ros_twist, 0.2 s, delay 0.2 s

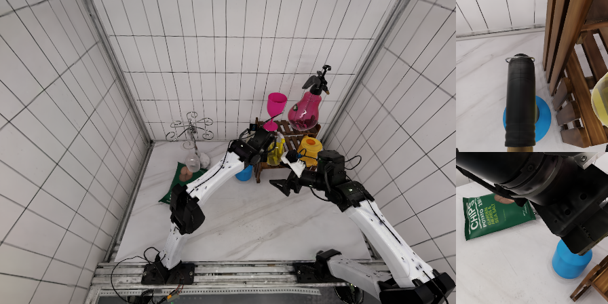R 278 -118 318, 52 73 -44, 83 -56 5, 92. L 424 -28 276, 74 -8 -67, -12 -99 -1, 92. Camera -117 84 894, 65 -2 -76, -1 -100 2

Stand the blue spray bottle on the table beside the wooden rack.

right_twist: {linear: {x: 0.000, y: 0.000, z: 0.000}, angular: {x: 0.00, y: 0.00, z: 0.00}}
right_gripper: {position: 0.093}
left_twist: {linear: {x: -0.028, y: 0.002, z: 0.025}, angular: {x: -0.03, y: -0.01, z: 0.03}}
left_gripper: {position: 0.092}
